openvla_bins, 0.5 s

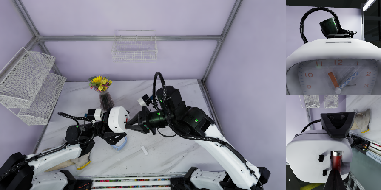R -51 112 550, -92 27 30, 40 59 70, 0. L -69 107 571, 90 -25 -36, -4 77 -63, 90. Camera 889, 1 -63 -78

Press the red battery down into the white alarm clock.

127 128 130 129 128 129 0 142 121 121 132 136 134 131
